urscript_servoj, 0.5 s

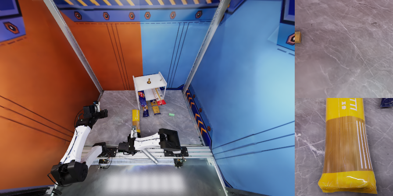R joints 91 108 70 -46 51 84, 130 46 100, 78 8 -62, 8 -100 -3, 42. L joints 8 53 48 -38 1 0, 284 345 211, 72 10 -69, 14 -99 0, 87. Camera -127 -67 890, 65 0 -76, -1 -100 -1
servoj([1.5850, 1.8777, 1.2233, -0.8075, 0.8817, 1.4600]) # right
rq_move(145) # right
servoj([0.1474, 0.9252, 0.8332, -0.6586, 0.0157, 0.0071]) # left
rq_move(25) # left

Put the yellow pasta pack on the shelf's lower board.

servoj([1.5867, 1.8852, 1.2218, -0.8337, 0.8989, 1.4599]) # right
rq_move(143) # right
